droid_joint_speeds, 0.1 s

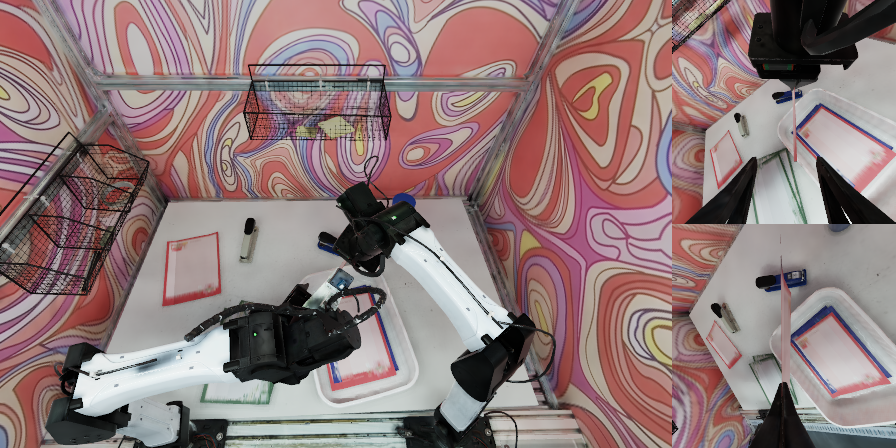R joints 35 98 107 -74 -1 67, 320 -79 255, 34 26 -90, -46 -79 -40, 1. L joints -79 89 91 -61 -51 -23, 198 -13 292, 82 -17 -55, -43 -81 -40, 61. Camera -99 -41 883, 64 -1 -77, -1 -100 0

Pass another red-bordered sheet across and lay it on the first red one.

[0.00, 0.00, 0.00, 0.00, 0.00, 0.00, 1.00, 0.18, 0.06, -0.14, 0.33, 0.07, 0.20, 0.36]
